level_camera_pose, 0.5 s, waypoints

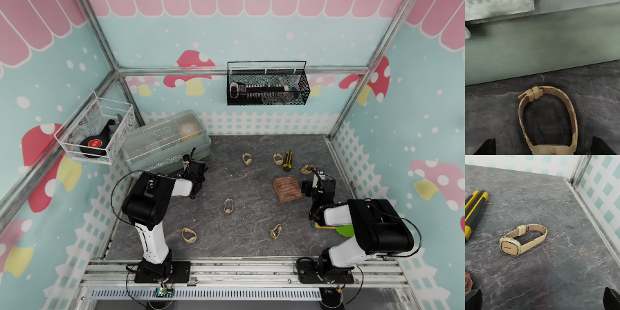R 400 774 485, 28 38 88, 95 -21 -22, 90. L -215 821 551, -33 63 70, 92 4 39, 71. Camera 861, 0 77 64, 100 0 0
R600694371528538588595479478090 L446705388467563570592504539071

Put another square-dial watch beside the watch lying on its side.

L447710390470563572593501537072
